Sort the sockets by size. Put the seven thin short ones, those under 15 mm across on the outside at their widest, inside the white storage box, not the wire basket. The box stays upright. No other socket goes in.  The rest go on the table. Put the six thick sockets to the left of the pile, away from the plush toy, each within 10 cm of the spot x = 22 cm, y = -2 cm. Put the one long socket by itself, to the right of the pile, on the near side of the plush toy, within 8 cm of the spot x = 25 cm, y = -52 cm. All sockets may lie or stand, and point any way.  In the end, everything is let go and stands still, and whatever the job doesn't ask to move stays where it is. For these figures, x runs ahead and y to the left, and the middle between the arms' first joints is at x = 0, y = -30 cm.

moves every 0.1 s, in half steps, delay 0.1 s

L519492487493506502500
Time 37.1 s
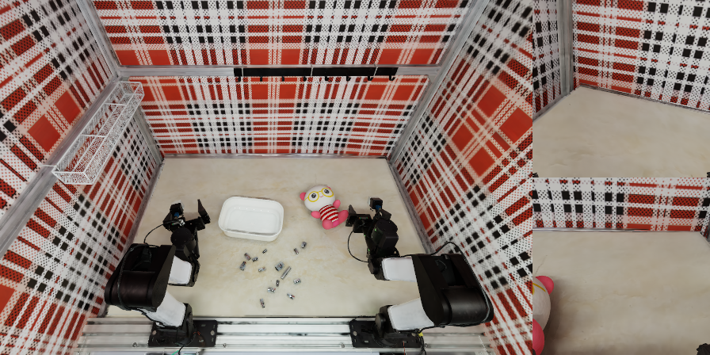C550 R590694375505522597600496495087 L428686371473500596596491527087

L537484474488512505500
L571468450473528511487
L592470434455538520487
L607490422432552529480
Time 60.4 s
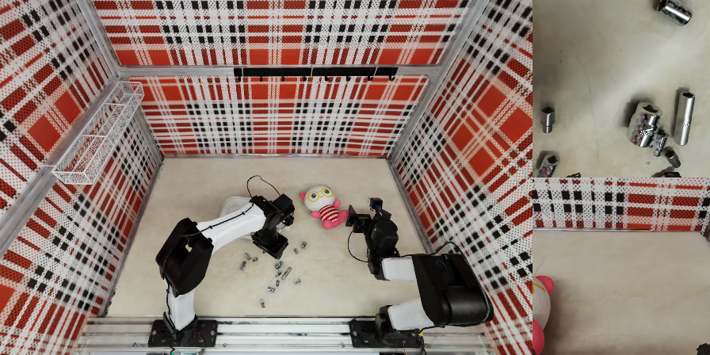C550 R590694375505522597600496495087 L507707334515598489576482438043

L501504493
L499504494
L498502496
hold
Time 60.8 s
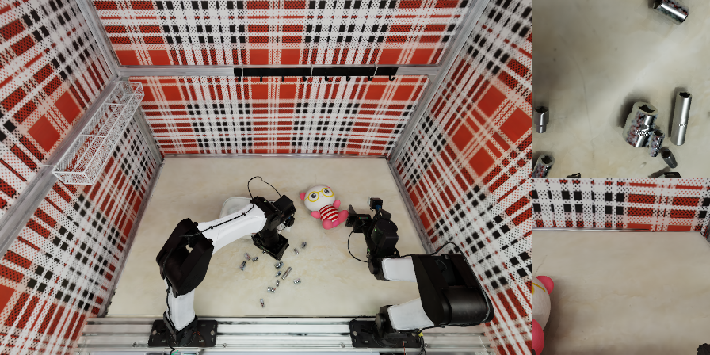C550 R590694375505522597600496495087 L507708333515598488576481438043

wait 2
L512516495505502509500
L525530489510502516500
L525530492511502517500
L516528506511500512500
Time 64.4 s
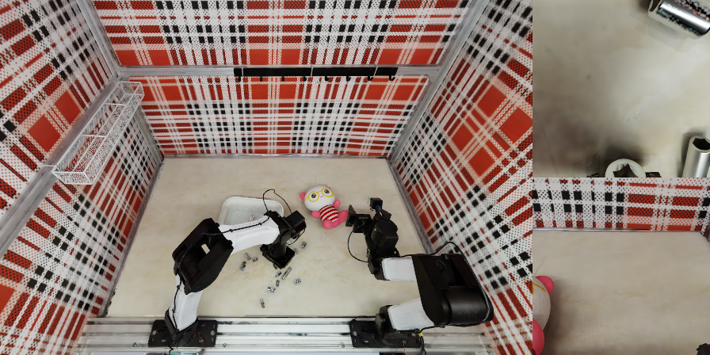C550 R590694375505522597600496495087 L511719330505600492576491436023

L412412505503458497490
L380420504503438497490
L351450498498420499490
L345470495497410500490
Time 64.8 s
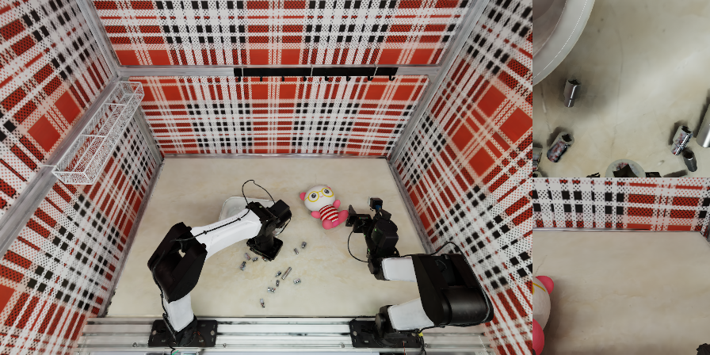C550 R590694375505522597600496495087 L495707333509599496590490458023

L349490494497404500490
L355498496498402499490
L359514500501406498490
L366528505504412498490
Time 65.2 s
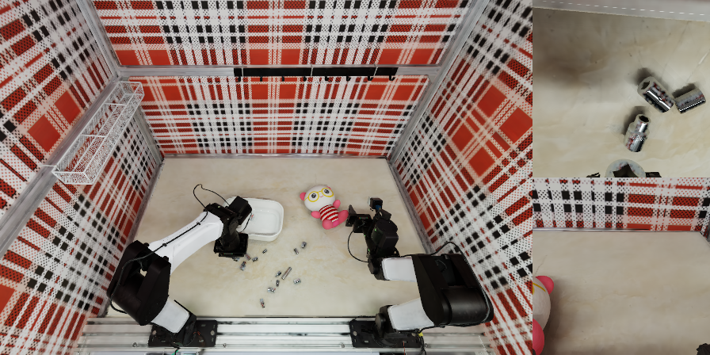C550 R590694375505522597600496495087 L469708332509600498599491508023

L398548506504430498490
L427562509506446499490
L467556514508468499490
L490546518510482498490
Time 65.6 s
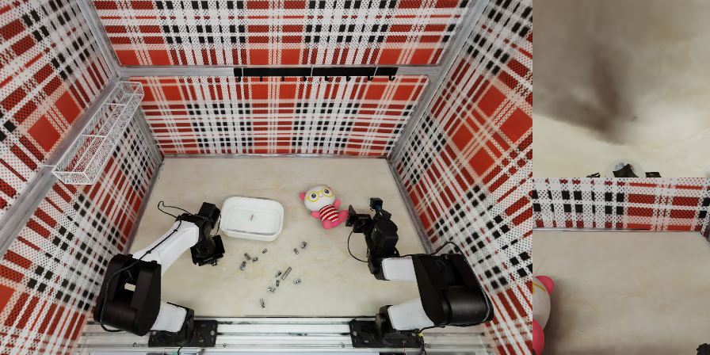C550 R590694375505522597600496495087 L454717330509600499592492539023

L500526521510490498490
L502512517507494498490
L500502513506494499490
L498500506503496500490
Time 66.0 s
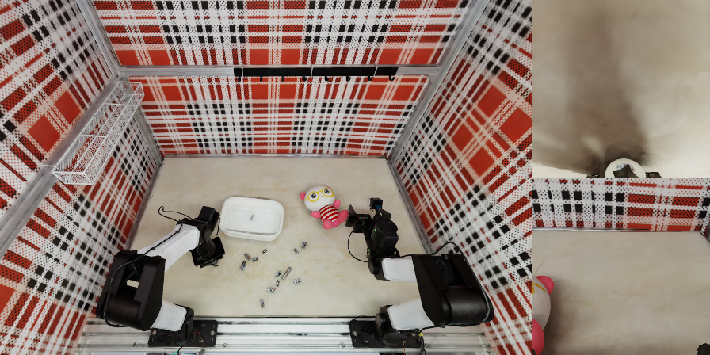C550 R590694375505522597600496495087 L455720333510600502591490541023

hold
hold
hold
hold
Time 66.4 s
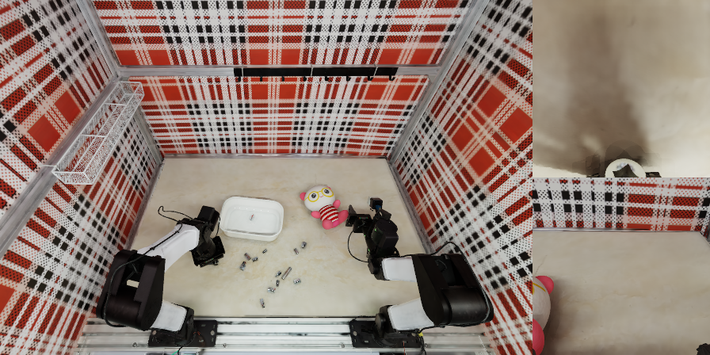C550 R590694375505522597600496495087 L454720333510599503590490542023

hold
hold
L500500497500500500515
L500500500500500500515
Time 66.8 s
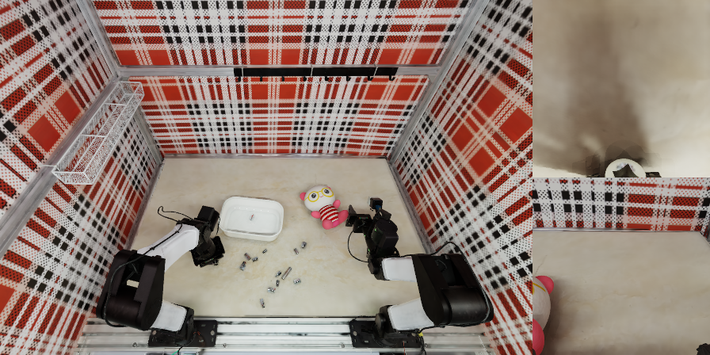C550 R590694375505522597600496495087 L454720333510599503590490542023

L500500500501500498513
hold
hold
hold
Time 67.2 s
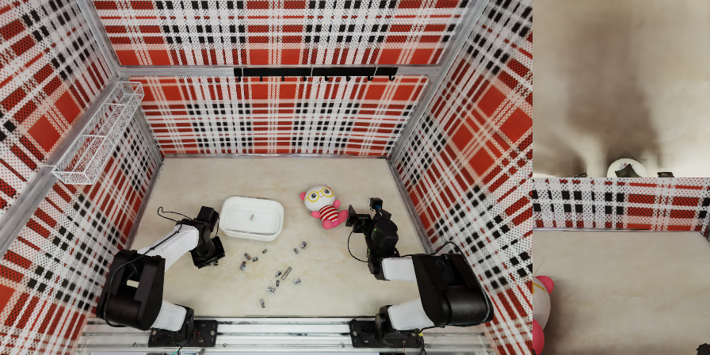C550 R590694375505522597600496495087 L454721333510600503590490543036

L500474500
L498450499
L522436492503498500500
L547430490506496499500
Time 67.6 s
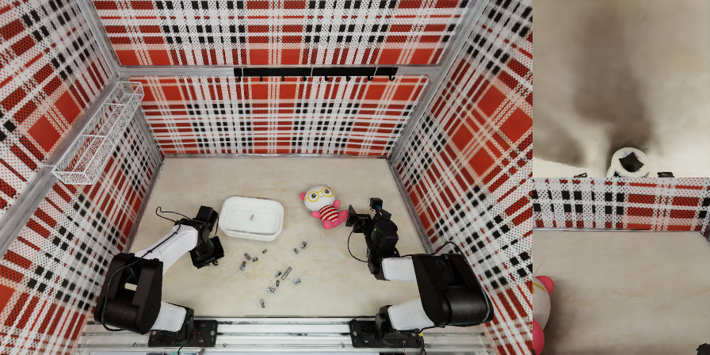C550 R590694375505522597600496495087 L454716333510599504589489544036

L593442473509490502500
L623452462512482502500
L641462459517472504506
L643466469523460504506
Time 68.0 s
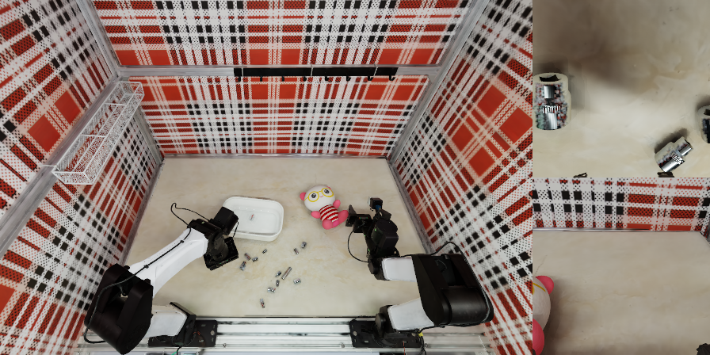C550 R590694375505522597600496495087 L473709326509599510591488540039

L644472477527454505500
L646482484527450505500
L637492489527452505500
L626496493526458503500
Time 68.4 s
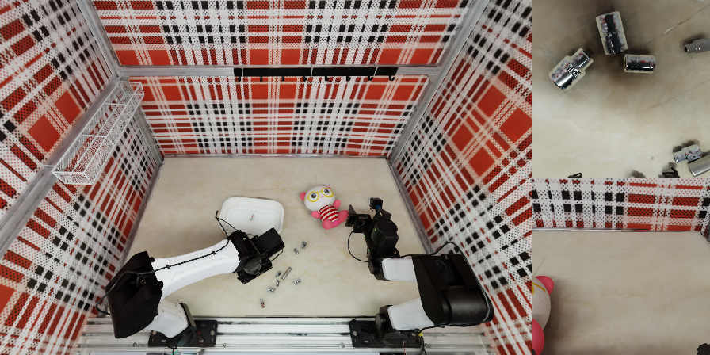C550 R590694375505522597600496495087 L498707319504598521586486549041

L591504500522466502500
L561512504516474503500
L525510508510480503500
L511504509509488502500
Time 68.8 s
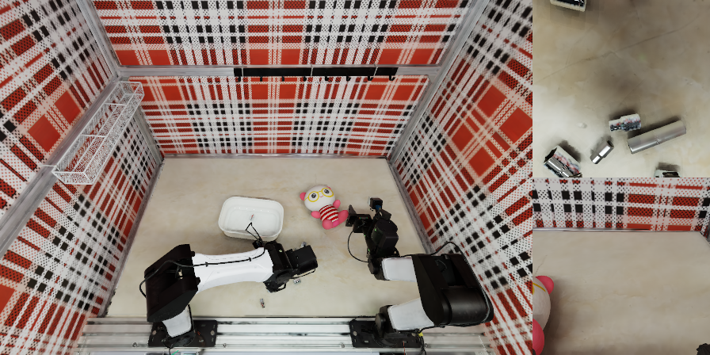C550 R590694375505522597600496495087 L511709318500596528579483559041

L506496508507494501500
L508494506504496501500
L507496504
L507496504
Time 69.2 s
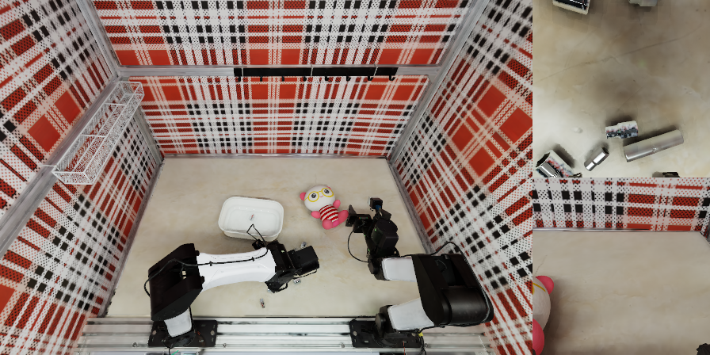C550 R590694375505522597600496495087 L511709319500595530577481561041

L503498503
hold
hold
hold
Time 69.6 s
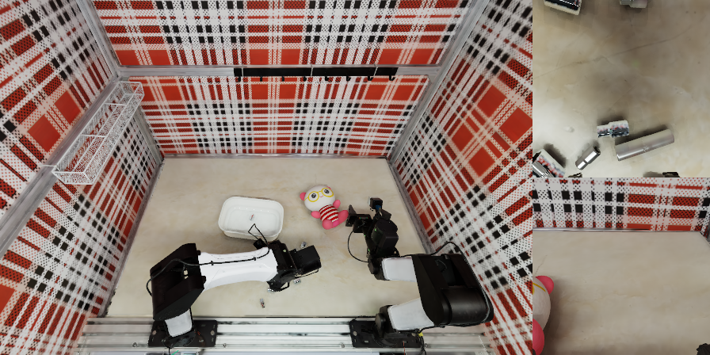C550 R590694375505522597600496495087 L512709320499595531577481561041

hold
hold
hold
hold
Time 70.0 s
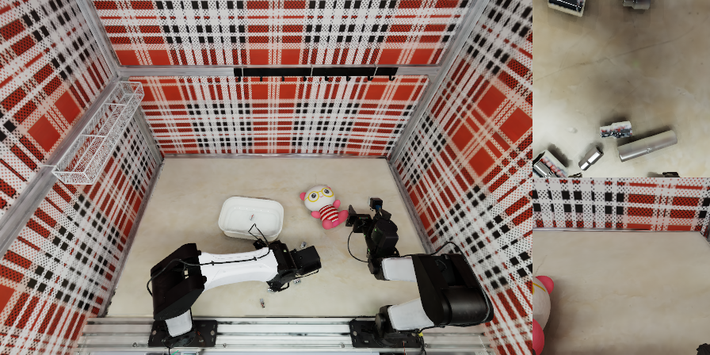C550 R590694375505522597600496495087 L511709319498595531577481561041

L499506504488502493500
L495510509475500487500
L495514509461502481500
L494516510455502476500
L499516502451506472500
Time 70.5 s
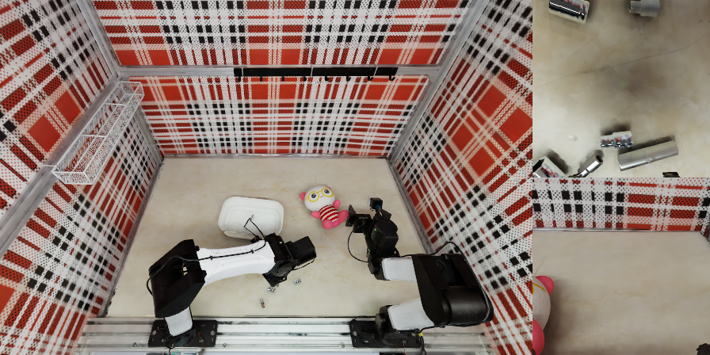C550 R590694375505522597600496495087 L509710323502598519574486566041

L504516495449510470500
L509526486462512476500
L515534482474512484500
L517528480485510487500
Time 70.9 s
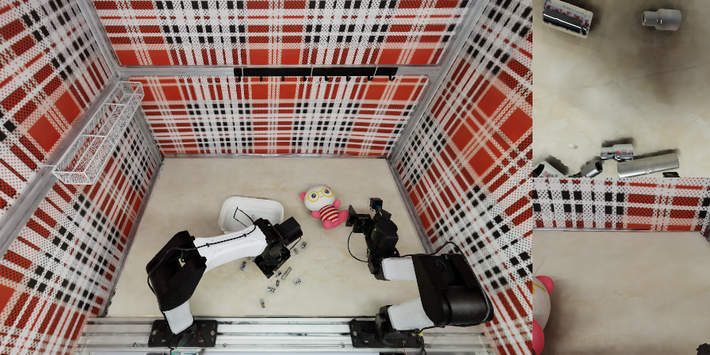C550 R590694375505522597600496495087 L508713325511599502573490568041

L513530482489508491500
L509530486494506492500
L507530488495506493500
L507530488494504495500
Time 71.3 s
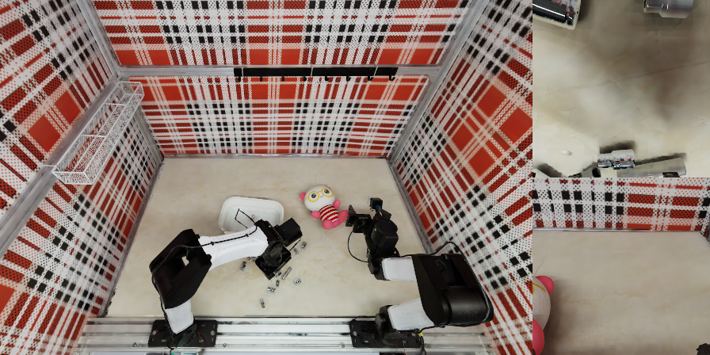C550 R590694375505522597600496495087 L509716324513599500573491567041

L509528489494504495500
L507522488494504495500
L506524487494504495500
L506524487494504495500
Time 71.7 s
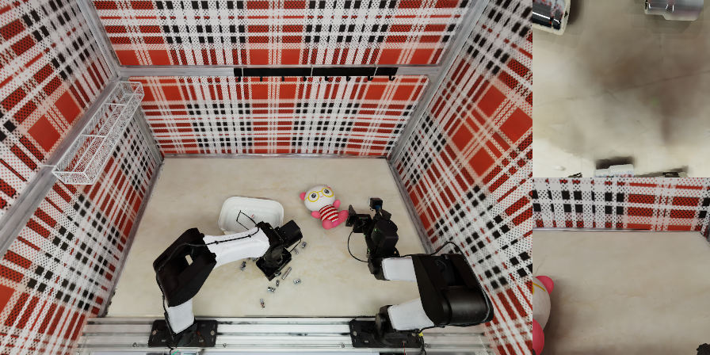C550 R590694375505522597600496495087 L510718324513599500573491567041

L505522488494504495500
L503518487494504495500
L503512487495504496500
L502510486495504496500
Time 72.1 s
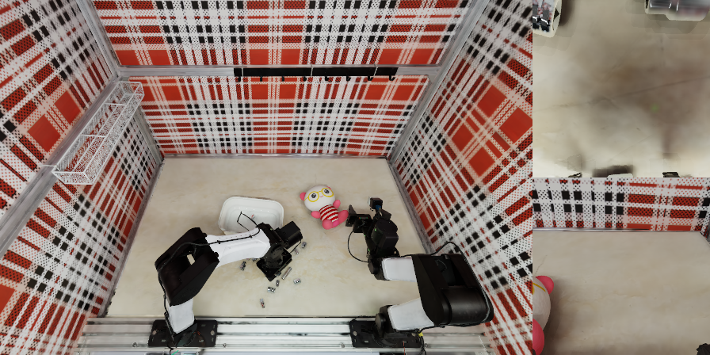C550 R590694375505522597600496495087 L510720324514599499573490567041

L502510486495504496500
L500510487494504495500
L501506490495504496500
L502502494
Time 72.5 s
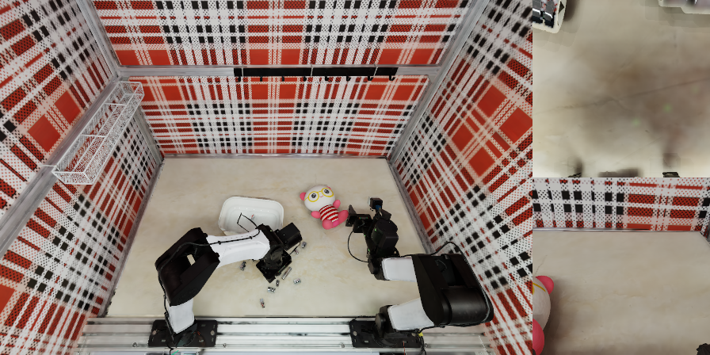C550 R590694375505522597600496495087 L510721323514599497574491567041

hold
hold
hold
hold
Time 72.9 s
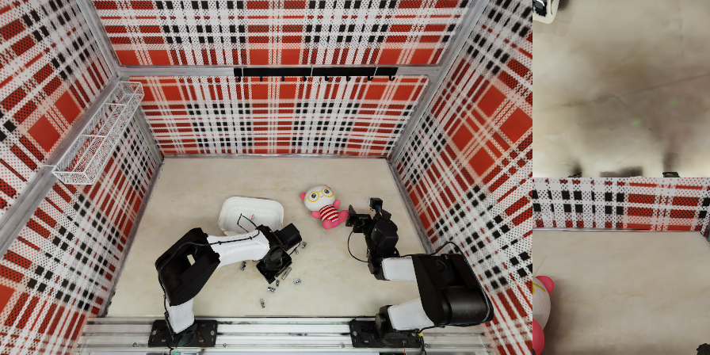C550 R590694375505522597600496495087 L511721322515599497575491566041

hold
L499498502500498500460
L500498500500498500460
L500498500500500500478
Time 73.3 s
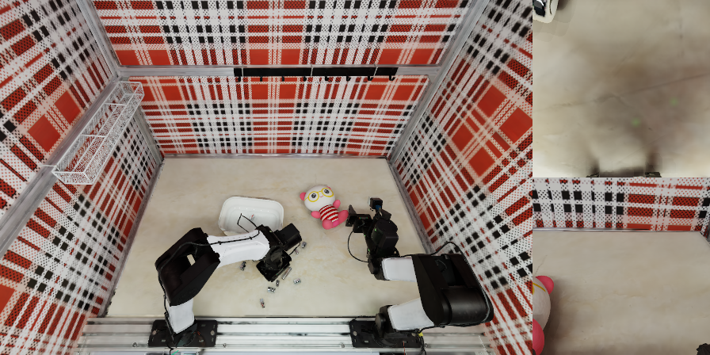C550 R590694375505522597600496495087 L511722322515599497575491566023

L500498500500500500478
L499498502500498500478
L496474502
L493450502
L485410521505512504490
L481374544509524505490
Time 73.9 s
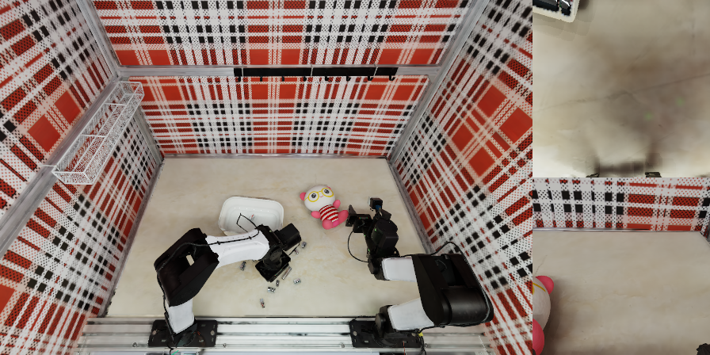C550 R590694375505522597600496495087 L510718322513599495576493565023

L469370581514542509490
L448388600516556518490
L429424616519568527490
L424456625519578534490
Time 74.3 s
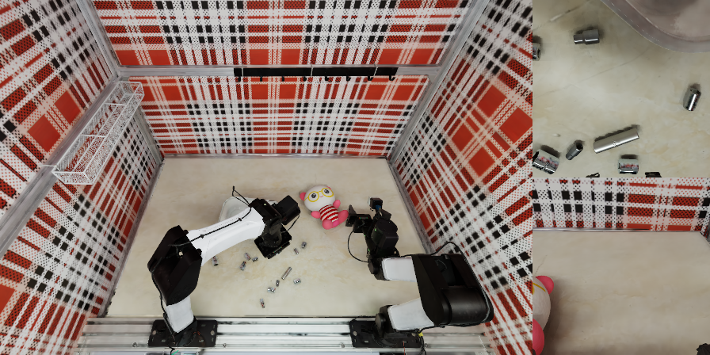C550 R590694375505522597600496495087 L508696339515599504587485548023

L426494629520584535490
L433512637526588532490
L442542632528586526490
L458566632530582520490
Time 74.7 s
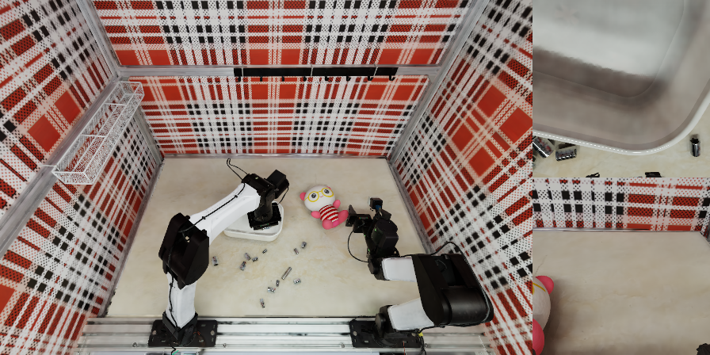C550 R590694375505522597600496495087 L497697358505599509599494512023

L479588613529572512490
L490608590528562507490
L500598565522544505490
L509576555519530503490
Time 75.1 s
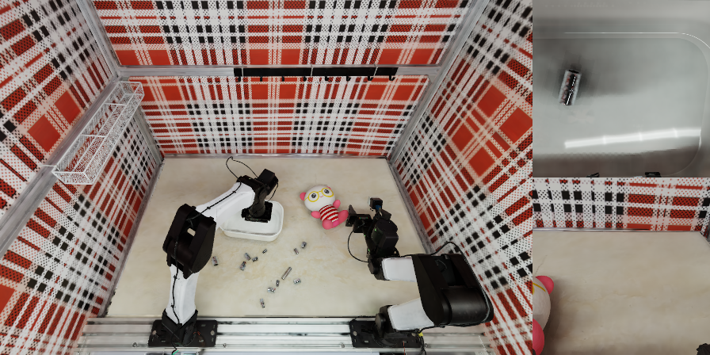C550 R590694375505522597600496495087 L493713368504599514598499481023

L513540550518516500490
L506518539516508500490
L501508530512504502490
L498508522509502502490
